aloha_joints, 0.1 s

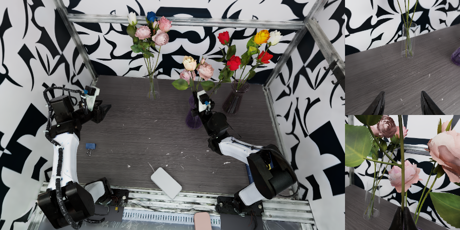R joints 31 91 42 59 5 -10, 408 -74 283, 88 43 19, 41 -90 17, 3. L joints 24 64 56 -26 42 26, 337 325 263, 82 -39 -42, -43 -90 1, 46. Camera -121 -2 928, 54 3 -84, 6 -100 1
[0.419, 1.123, 0.977, -0.456, 0.737, 0.456, 0.51, 0.535, 1.590, 0.738, 1.034, 0.082, -0.177, 0.03]

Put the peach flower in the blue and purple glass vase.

[0.419, 1.123, 0.977, -0.456, 0.737, 0.456, 0.51, 0.535, 1.590, 0.738, 1.034, 0.082, -0.178, 0.00]
